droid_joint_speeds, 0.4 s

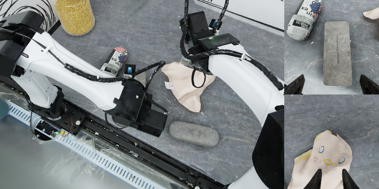R joints 43 102 78 -41 23 37, 346 -60 132, 55 -2 -83, 3 -100 4, 37. L joints -80 95 58 -64 -34 -105, 136 90 82, 52 25 -82, 39 -92 -3, 93. Camera -91 -71 713, 38 19 -91, 47 -88 1

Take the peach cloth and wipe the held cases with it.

[-0.01, 0.07, -0.20, 0.30, -0.01, -0.02, 0.61, 0.02, 0.13, -0.15, 0.30, -0.01, 0.03, 0.00]
